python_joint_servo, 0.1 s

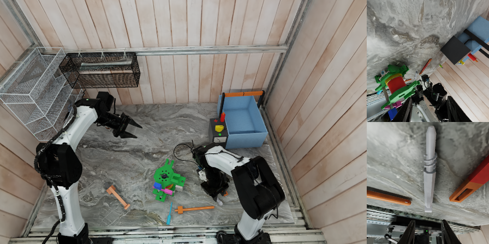R joints 28 97 58 -72 3 -5, 170 -224 51, -32 -21 -92, 54 -84 0, 36. L joints -7 123 115 -73 48 -52, 421 121 189, -1 -75 -66, 65 -50 57, 45. Camera -115 -96 903, 63 1 -78, -2 -100 -3
right.servo_j([0.483, 1.698, 1.005, -1.255, 0.048, -0.086])
right.gripper.move(0.036)
left.servo_j([-0.125, 2.141, 2.007, -1.281, 0.842, -0.915])
left.gripper.move(0.045)

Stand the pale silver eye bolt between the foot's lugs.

left.servo_j([-0.125, 2.147, 2.018, -1.307, 0.843, -0.911])
left.gripper.move(0.046)
